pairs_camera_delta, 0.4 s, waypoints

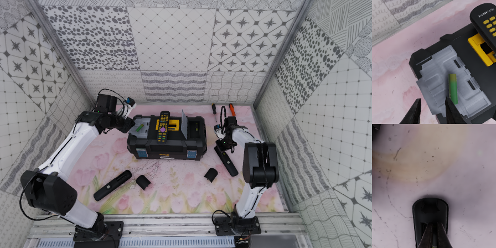R 207 137 981, -11 42 90, 92 -31 26, 4. L -271 -7 822, 24 3 97, 86 46 -22, 29. Camera 896, 2 -60 -80

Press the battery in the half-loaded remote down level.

R: position x=+0 y=-14 z=-18 rotation rx=+0.3 ry=-0.7 rz=-0.1 grip=-1 | L: position x=+0 y=+0 z=+0 rotation rx=+0.0 ry=+0.0 rz=-0.1 grip=-1
